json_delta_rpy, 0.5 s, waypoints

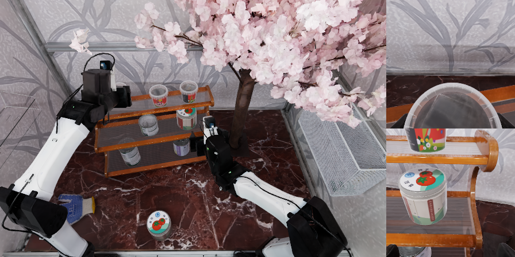R 397 -105 245, 95 19 -23, 20 -98 1, 92. L 483 207 370, 88 1 -47, 1 -100 0, 70. Camera -112 -58 887, 63 0 -77, -1 -100 0

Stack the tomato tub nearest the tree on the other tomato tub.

{"right": {"position": {"x": 23.7, "y": 53.3, "z": -20.1}, "rotation": {"roll": 2.2, "pitch": -5.4, "yaw": -0.3}, "grip": 1.00}, "left": {"position": {"x": -3.4, "y": -0.6, "z": 0.2}, "rotation": {"roll": -0.1, "pitch": 0.0, "yaw": 0.0}, "grip": 0.69}}
